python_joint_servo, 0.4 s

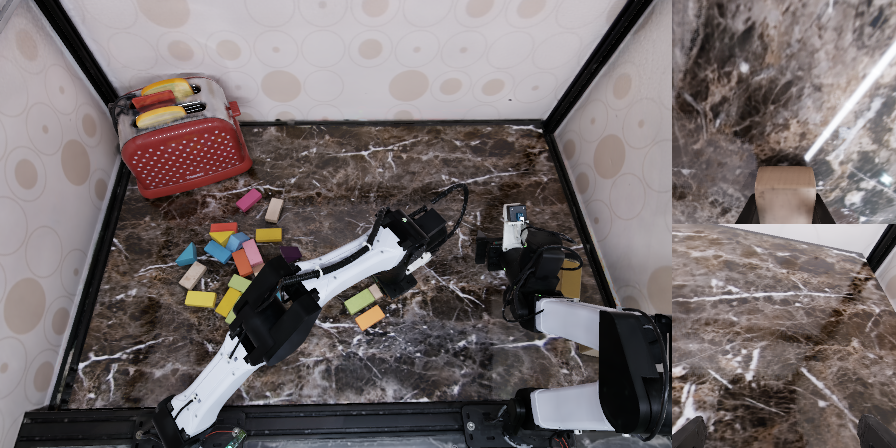R joints -4 88 22 37 3 -11, 376 -343 63, 86 -12 -49, -3 -98 19, 93. L joints -54 139 119 -69 0 6, 278 -79 21, 1 -1 -100, -86 -50 -1, 28. Camera -13 44 836, 48 -2 -88, -2 -100 1
right.servo_j([-0.063, 1.537, 0.391, 0.638, 0.049, -0.190])
right.gripper.move(0.093)
left.servo_j([-0.946, 2.427, 2.079, -1.210, -0.003, 0.097])
left.gripper.move(0.028)

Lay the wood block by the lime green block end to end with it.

left.servo_j([-0.946, 2.427, 2.073, -1.207, -0.003, 0.097])
left.gripper.move(0.020)
